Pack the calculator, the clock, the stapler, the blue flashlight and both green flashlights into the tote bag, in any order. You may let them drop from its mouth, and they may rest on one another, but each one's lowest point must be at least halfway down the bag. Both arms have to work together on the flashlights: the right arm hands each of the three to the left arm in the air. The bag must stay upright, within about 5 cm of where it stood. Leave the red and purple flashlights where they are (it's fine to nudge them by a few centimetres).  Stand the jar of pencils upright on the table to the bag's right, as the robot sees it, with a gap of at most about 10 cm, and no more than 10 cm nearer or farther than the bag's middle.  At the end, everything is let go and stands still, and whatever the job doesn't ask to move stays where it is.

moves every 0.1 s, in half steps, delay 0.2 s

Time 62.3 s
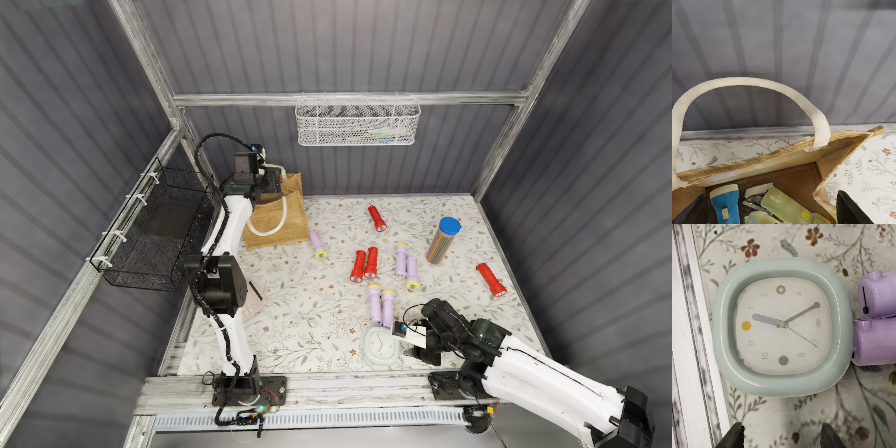C551 R548708308449585511522500598039 L438657431502554584600499499070

L498500494
L501504496
L501508498
L501508498
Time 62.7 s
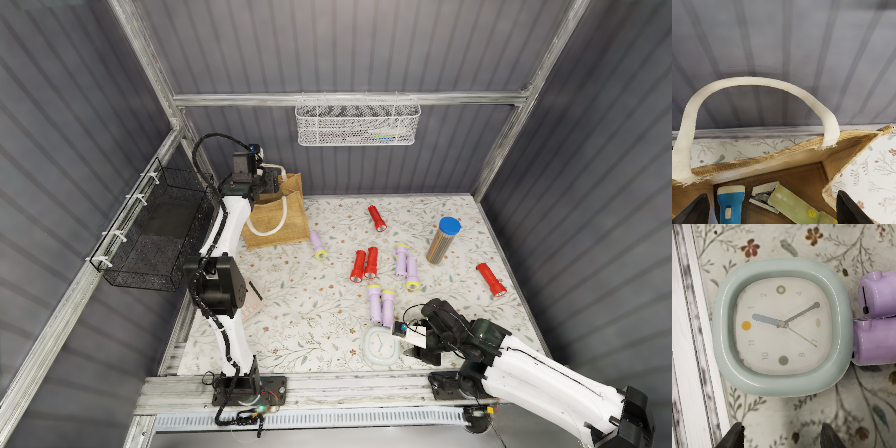C551 R548708308449585511522500598039 L437656430500554584600500500070

L501506498
L502504499
hold
hold
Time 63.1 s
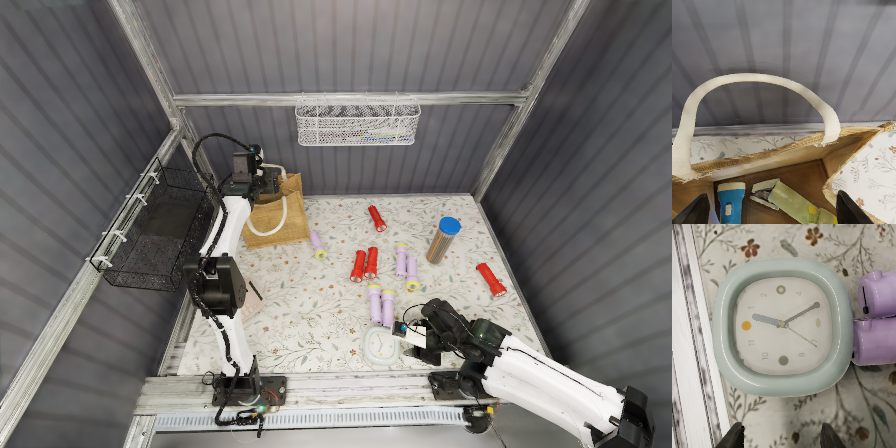C551 R548708308449585511522500598039 L437657430500555584600500500070

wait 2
L506482486
L510462470499502498500
L529454450496504493500
L549448438495508489500
L564454432494510485500
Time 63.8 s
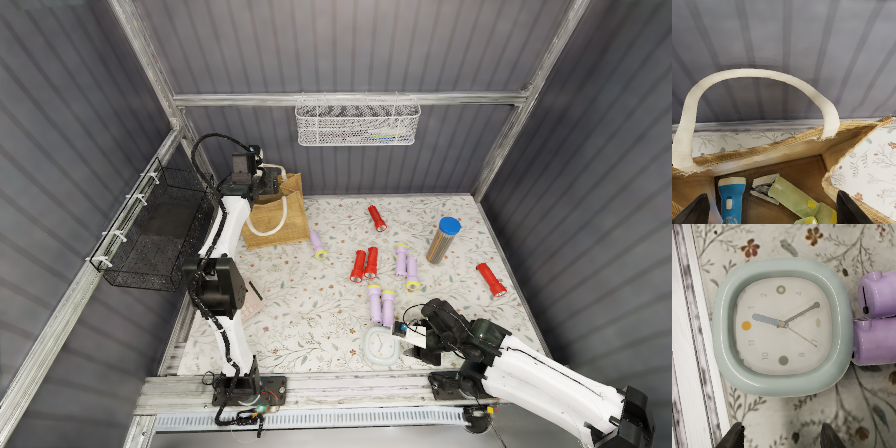C551 R548708308449585511522500598039 L437655427500556583600500500070

L579474434488512481500
L585496434483514478500
L586514438479516477500
L567522451482512480500
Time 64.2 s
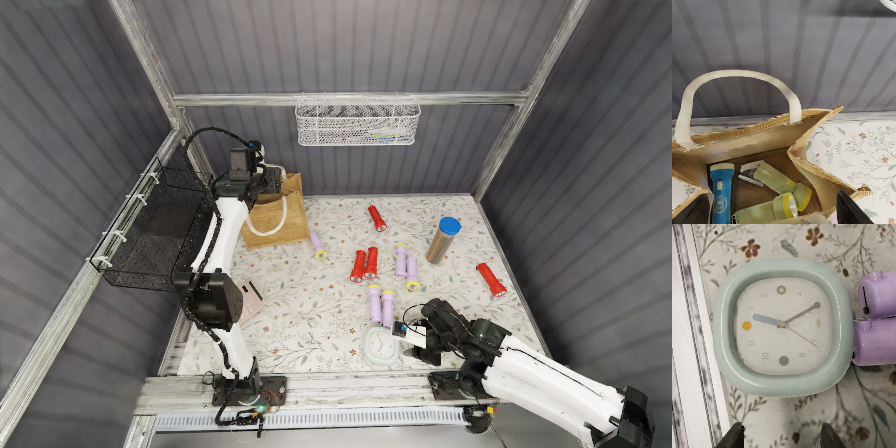C551 R548708308449585511521500598039 L446645417507557582600494495070

L567518450482512480495
L571512444483512478495
L581508435483514476500
L568504447486512479500
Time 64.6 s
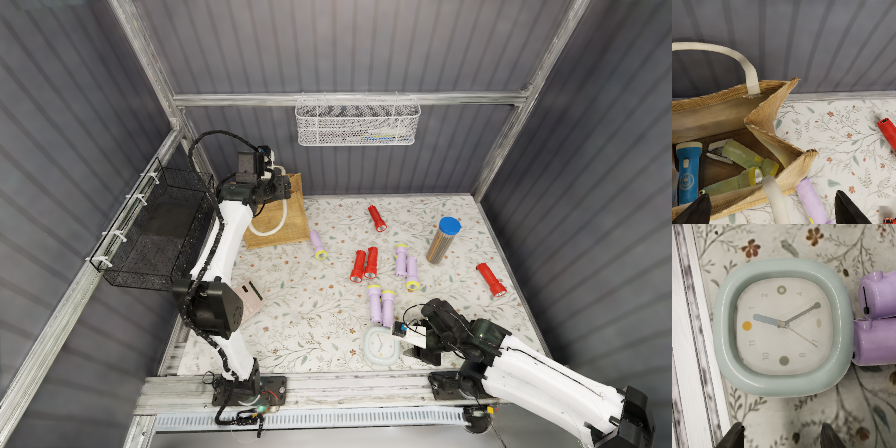C551 R548708308449585511521500598039 L455648410516562577599486491066

L566506446486512479500
L565512444483512478500
L576518432479514477500
L566514446484512480500
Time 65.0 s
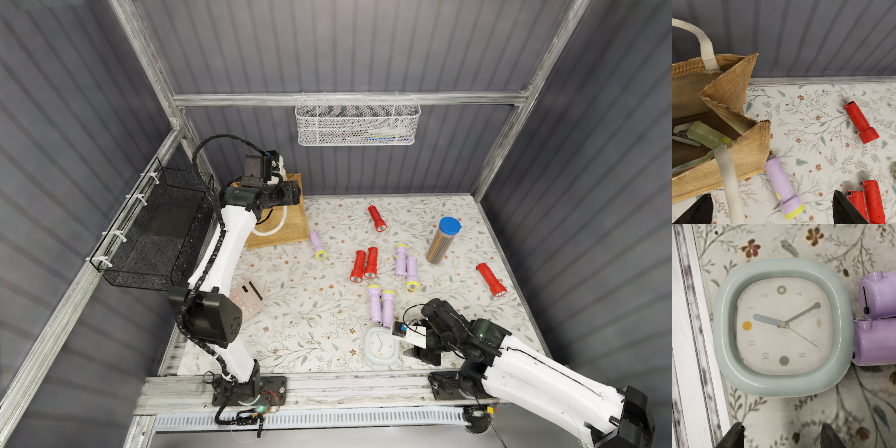C551 R548708308449585511521500598039 L464647401525565572596477486066

L562514442484512480500
L561518439481512478500
L569522428479514477500
L559516444482512480500
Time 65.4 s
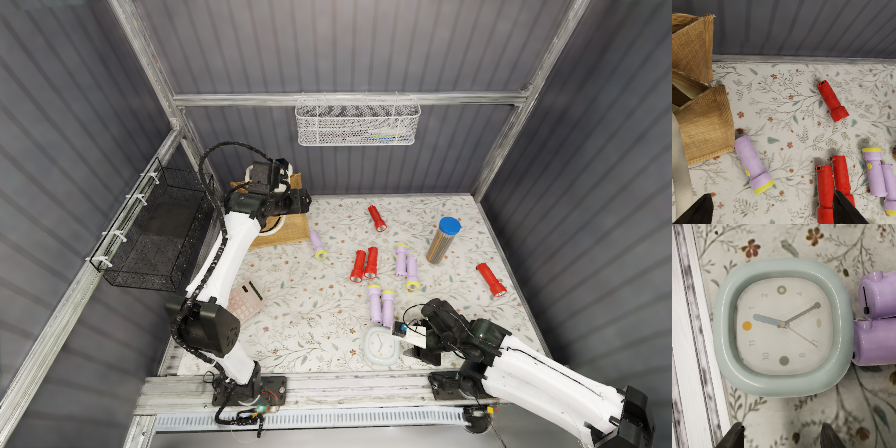C551 R548708308449585511521500598039 L473649393535567566593468483066

L558520440482512480500
L557524438481512478500
L566532425477516478500
L555518445484512480500
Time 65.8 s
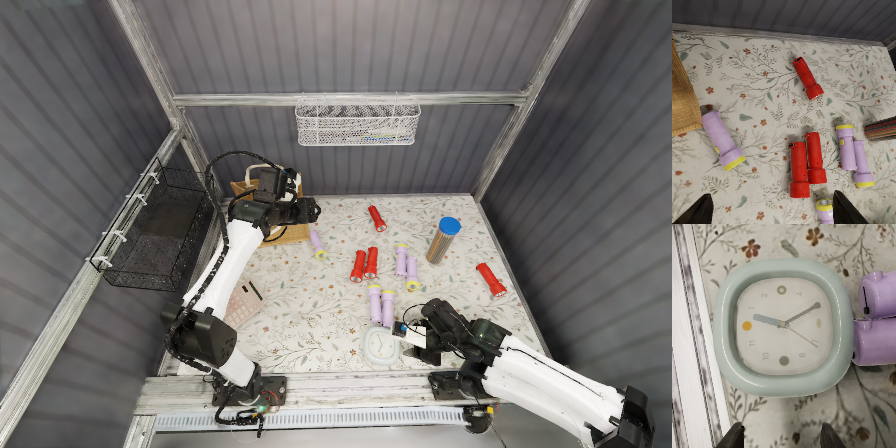C551 R548708308449585511521500598039 L480652383544569558589460481066

L553518445484512480494
L551524439483512478494
L559532429481516476500
L550520444484514480500
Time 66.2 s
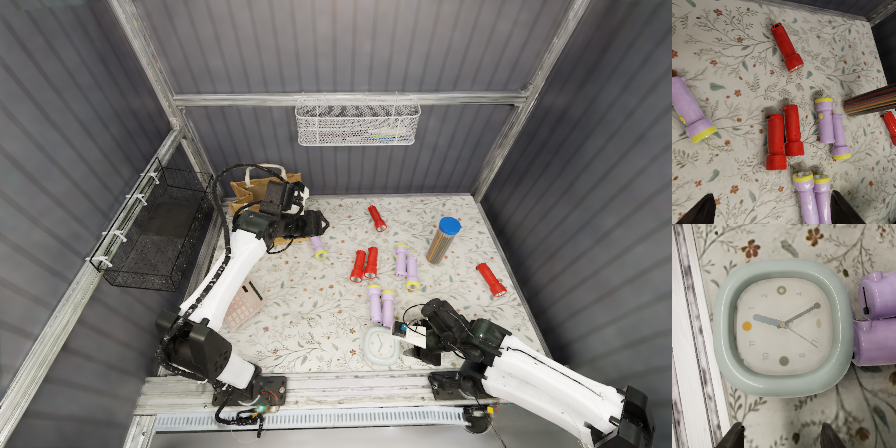C551 R548708308449585511521500598039 L487657374552570549585451480061

L549518446486514479500
L548524444485514477500
L550536429481516476500
L542526444484514480500
